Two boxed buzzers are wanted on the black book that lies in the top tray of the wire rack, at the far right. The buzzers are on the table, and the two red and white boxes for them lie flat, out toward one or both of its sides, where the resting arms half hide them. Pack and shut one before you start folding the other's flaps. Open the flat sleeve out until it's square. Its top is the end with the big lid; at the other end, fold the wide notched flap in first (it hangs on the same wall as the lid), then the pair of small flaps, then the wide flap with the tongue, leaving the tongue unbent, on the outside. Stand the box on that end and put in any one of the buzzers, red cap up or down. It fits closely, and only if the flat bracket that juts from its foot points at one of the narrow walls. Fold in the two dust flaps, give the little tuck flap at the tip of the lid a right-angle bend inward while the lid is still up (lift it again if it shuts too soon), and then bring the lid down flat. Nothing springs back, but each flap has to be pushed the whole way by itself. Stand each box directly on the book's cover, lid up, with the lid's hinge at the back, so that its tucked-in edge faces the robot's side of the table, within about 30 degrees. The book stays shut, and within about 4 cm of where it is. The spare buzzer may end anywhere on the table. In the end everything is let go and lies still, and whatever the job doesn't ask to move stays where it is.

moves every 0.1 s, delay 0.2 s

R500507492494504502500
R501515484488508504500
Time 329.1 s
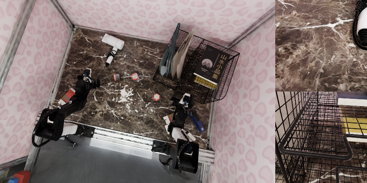C580 R572741293533522592594497467096 L417754328512550586598508482096

R501516474484513507500
R499517467481515509500
R499517461479518510500
R499516458478519511500
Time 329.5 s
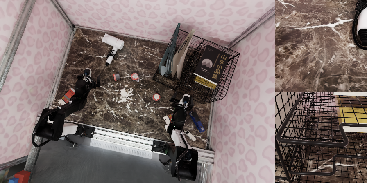C580 R571742288538531587592497461096 L417754328512550586598508482096

R499511459480520511500
R499506460481520511500
R498505459482520512500
R497502459482521512500
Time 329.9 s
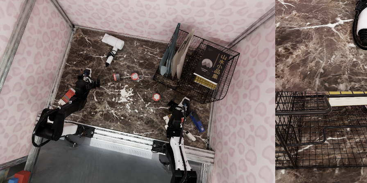C580 R568742278545548575586500449096 L417754328512550586598508482096

R497500458483521512500
R497499458484521512500
R497498457485521512500
R496497457485521512500
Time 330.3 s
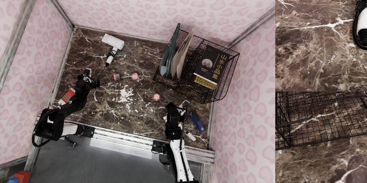C580 R564741270548564560577502436096 L417754328512550586598508482096

R495496458486521512500
R495496458485521512500
R494497458485520512500
R493497460485518512500
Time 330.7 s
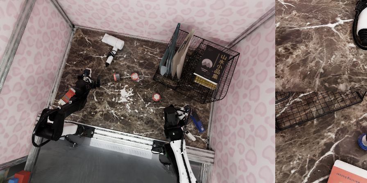C580 R561738260547578541562504422096 L417754328512550586598508482096

R494498467488514509500
R494497471490513509500
R494496475491512508500
R494494479492511507500
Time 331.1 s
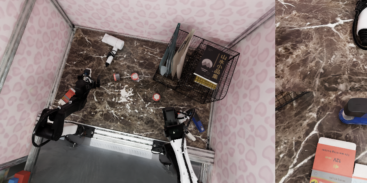C580 R559738252543586527550501414096 L417754328512550586598508482096

R495495482494509506500
R496496483494508505500
R497495484494508505500
R497493485495508505500
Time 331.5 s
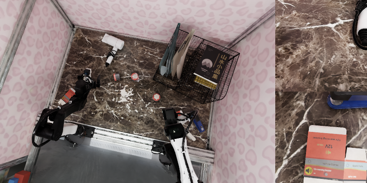C580 R557737249540590520543501410096 L417754328512550586598508482096

R497493485495508505500
R498494486495507503500
R500495489495505502500
R501496491496503500500
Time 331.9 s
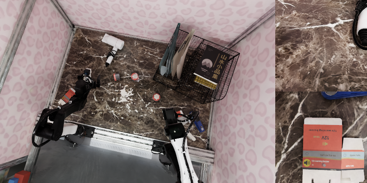C580 R555736247535592515537501407096 L417754328512550586598508482096

R502496492497502500500
R502496493
R502496494
R502496495
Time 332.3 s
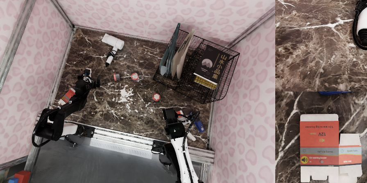C580 R555736246535593513536500407096 L417754328512550586598508482096

R502497496
R501499498
R501499499
hold
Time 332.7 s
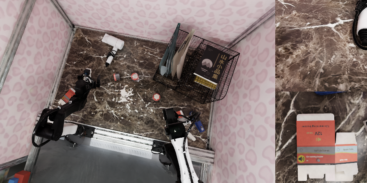C580 R555735245535593512535498406096 L417754328512550586598508482096

hold
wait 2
R508508511505500496500 L507501490494504497500
R516515522509500493500 L514503479488508494500
R523525528510499490500 L521496472485510490500
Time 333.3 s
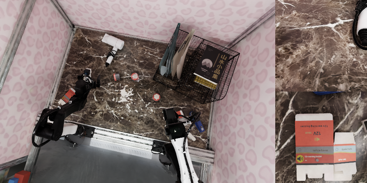C580 R556736246536593512534499406096 L417755327513552584598507481096

R527529530511498488500 L525490469484511488500
R524525529510497489500 L524491473485510489500
R525526528509497489500 L526487475486511488500
R526528527508497488500 L526483475486511487500
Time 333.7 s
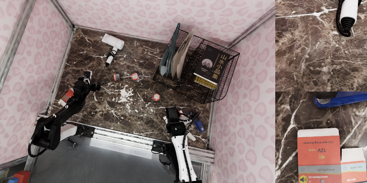C580 R563744250543589517533502405096 L422752320524559577596497473096

R522524522506497490500 L523484479489509488500
R519525518504496490500 L525478478489510487500
R519525517504496491500 L528476475488511486500
R515529510502497492500 L531471472487513484500
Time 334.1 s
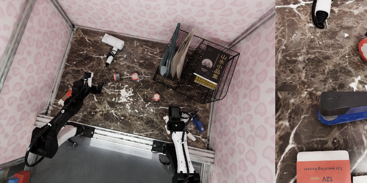C580 R569753255549585520534503406096 L429748313538564566592481465096

R511528505500497494500 L532467470487513482500
R505523502500497496500 L532468468486514482500
R504521499499498497500 L532470467485514482500
R503515498499498497500 L533468465485515482500
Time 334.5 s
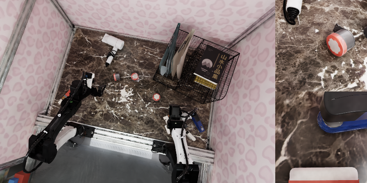C580 R572762255552584519536499407096 L437739305555564554583463459096

R503510499500499497500 L534466465485515482500
R503505500501499497500 L527472471488512485500
R503503500501499497473 L526470472489512485500
R503504498500499497473 L527469471488513484500
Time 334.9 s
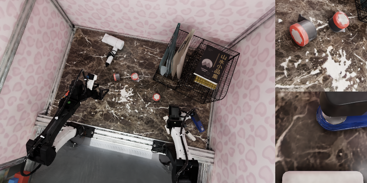C580 R572764255552583519536499407096 L445733298568561540573448455096

R503504497499499497486 L523470476491511487500
R502503498499499498492 L525466475491512485500
R501502499499499499492 L526465473490512484500
R501501500500500499492 L522469476492510487500
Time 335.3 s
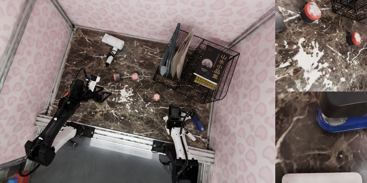C580 R572765255553583519536498407078 L451727292578556527562435455096

R500501498499500500490 L523465475492511486500
R500501496498500500490 L525462474491512484500
R499501496 L521466478493511486500
R499495493496500500490 L522463477493512485500
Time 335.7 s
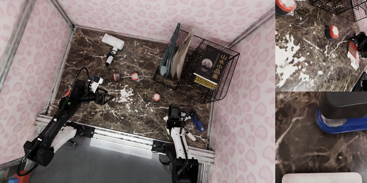C580 R573765255554582519537498407078 L459721284587548512548423458096

R499489489494500501490 L524460476493513483500
R499488489495500501490 L522463480496511485500
R496471496498499503490 L524459478495512483500
R493458501500498505490 L526456476495513481500
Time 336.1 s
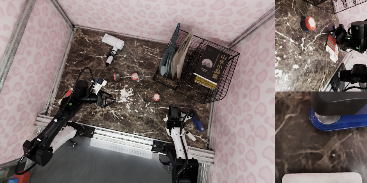C580 R573764252554583515537494407078 L464715278592539501536415461096

R483455508504494510490 L528454472494515480500
R474461510507490515490 L527455470493515480500
R471475505505488516490 L521467473489512484500
R471482504504488516490 L517477475487510488500
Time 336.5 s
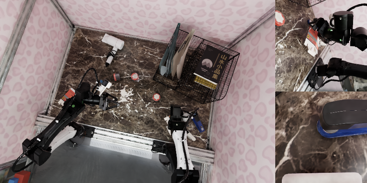C580 R570751255548584524540503409078 L473704270597521486515408465096

R471484505504488515490 L515482478486509491500
R471483507505487515490 L515483479485509492500
R465480508506485518490 L511487486490507494500
R460477509508482521490 L506490492494505496500
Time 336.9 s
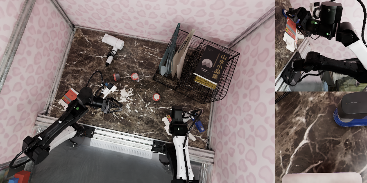C580 R564747256536588531548511413078 L479700263596511476506403478096

R455474510509481524490 L502491497498503497500
R453472511510479525490 L500493497500502498500
R453470511510479525490 L500495497
R453468510511479524490 L500496497
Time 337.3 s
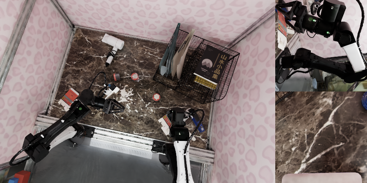C580 R556742259517590541557525422078 L479699262596508474504402482096

R454466510511479524490 L500496497
R454464509512478524490 L500496498
R454463510512478524490 L500497499
R454462509513478524490 L500498499
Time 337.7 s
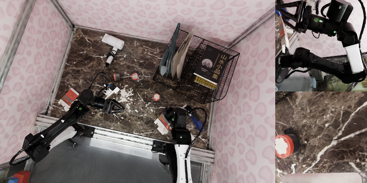C580 R546736261492587549562542434078 L479699262596508473503402482096

R453460509514478524490 L500498500
R454458511515478524490
R455455512516478524490
R456454513517478525490
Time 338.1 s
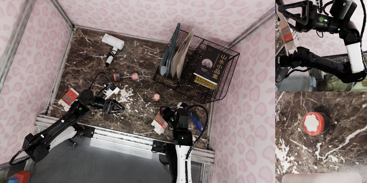C580 R535731263467580551562559448078 L479699261596508473503402482096

R456453512517478525490
R457452511517478524490
R457451511518477524490
R457449510519477524490
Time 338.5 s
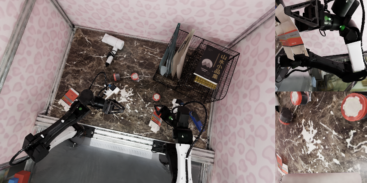C580 R525724266445566551556574463078 L479699261596508473503402482096

R456448509519476524490
R456447507519476524490
R457448505519476524490
R458447504520476524490
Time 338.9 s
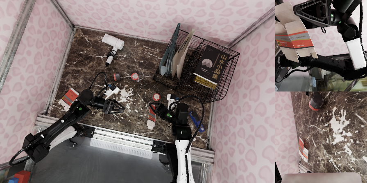C580 R515717270426549547546587482078 L479699261596508473502402481096

R460449501519476524490
R462453499518476523490
R473462495514481517490
R476463493514482515490
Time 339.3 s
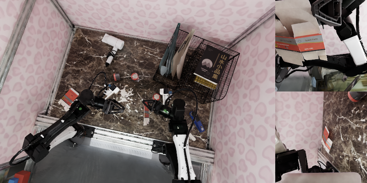C580 R504707274411525537528596503078 L479698262596507473502402481096

R478464491514483514490
R478467491514483514490
R483474490511486511490
R485477490507487509490
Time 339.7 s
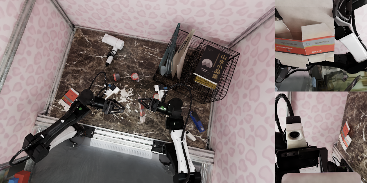C580 R498701276405511530515598513078 L479698262596507473502402481096

R486481490504488508490
R486486490501488508490
R487489491499488507490
R488490490499489506490
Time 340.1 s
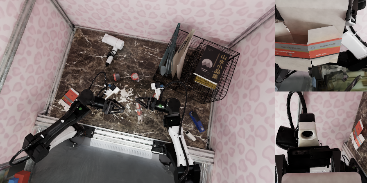C580 R495699276403504525508598515078 L479698262596507473502402481096

R488490490499489506490
R490490489501490505490
R492491489502491504490
R494491489502492503490
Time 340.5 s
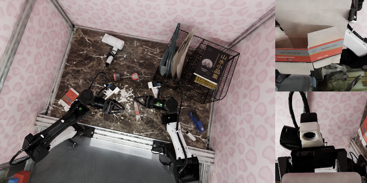C580 R492699277402500520502599511078 L479698262596507473502402481096

R496491489503493502490
R496493489503493501490
R497495490503494500490
R497496490502494500490
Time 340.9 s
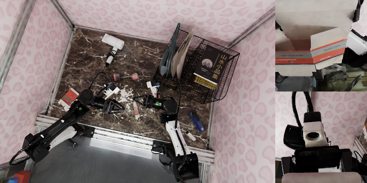C580 R491698276402498518500599511078 L479698262596507473502402481096

R497496492502495500490
R498496494502496500490
R499497497
R500498499
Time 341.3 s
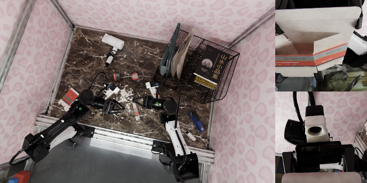C580 R490697274401497514499599513078 L479698261596507473502402481096

R500498501
R500498502
R500498502
R500498502
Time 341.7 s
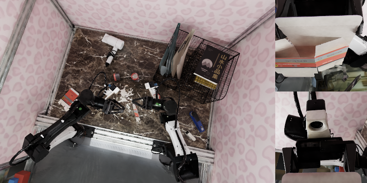C580 R490697273401497512499599513078 L479698261596507473502402481096

R500498502
R500498502
R500499502
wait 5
L504499500505501493500
L507498500510502486500
L509506499510503484500
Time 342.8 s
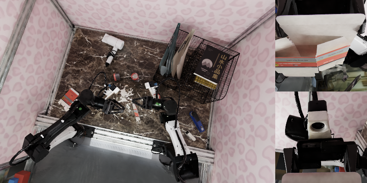C580 R490697274401497512499599514078 L480698262596507473501402480096

L510518497506504485500
L509520495504505486500
L508518494504505485500
L508522495500505489500
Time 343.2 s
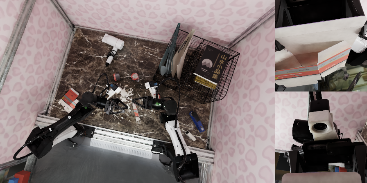C580 R490697274401497512499599514078 L484703262595495470487404474096

L508529495496505494500
L505524495496504497500
L500514494497502498500
L497505493
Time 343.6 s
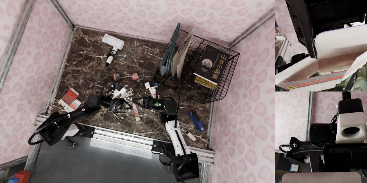C580 R490697274401497513499599514078 L488711263594490467482404478096

L497504494
L498508496497500501500
L506510498496500502500
L515511499495499503500
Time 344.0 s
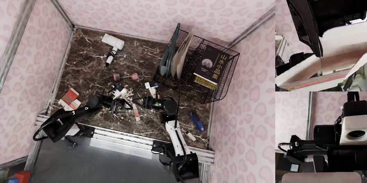C580 R490697274401497513499599513078 L487710262593487466478405476096

L521509499495499503500
L523506501496499503500
L513501500497498503500
L503499497497498504500
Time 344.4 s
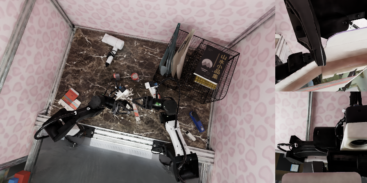C580 R490697274401497513499599513078 L493709260592487464478405478096

L494498493497498504500
L488495488498499503500
L486494488497499504500
R500502499 L487495490495498506500
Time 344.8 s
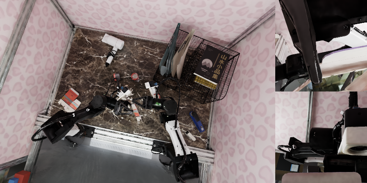C580 R490696274401497513499599514078 L491706258593489465481404480096

R500502499 L490494493494498509500
R500502499 L493496495494497511500
R500502499 L503500499494497514500
R500502499 L511500503495497514500
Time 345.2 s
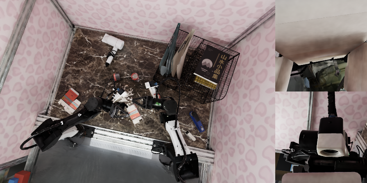C580 R490696274401497513499599514078 L488700255593491466483403480096

R500502499 L514504505496497513500
R500502499 L512510505496497512500
R500502499 L510509504498497509500
R500502499 L509508503498498507500
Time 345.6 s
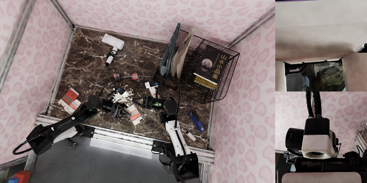C580 R490696274401497513499599514078 L491697256594499467493402483096

R500502499 L506507502499498505500
R500502499 L504507502499499504500
R500501499 L503507502499499502475
L502506501499499502475
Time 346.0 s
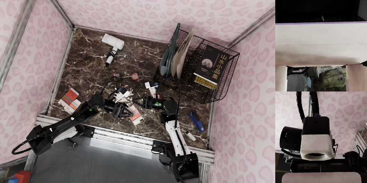C580 R490697274401497513499599514078 L492698256595504468498401483096

L502504501500500500486
L502501500501500499490
L502501500501500499491
L502501500501500499491
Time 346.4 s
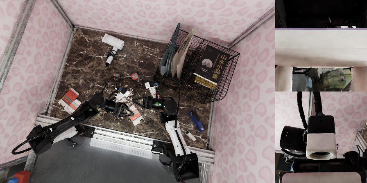C580 R490697274401497513499599513078 L492699257595505469500401485081

hold
hold
hold
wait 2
R496498508497501501490 L497496507498497500490
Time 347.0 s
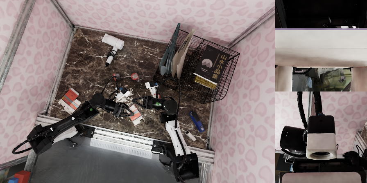C580 R491697274401497513499599514078 L493699257595505469500401484081

R493495516494501501490 L494493516495494500490
R493495516494501501490 L495493515495494500490
R494496513495501501490 L496494510496496500490
R496497507496501501490 L497495505497497500490
R496497505497501501490 L497496504498498500490
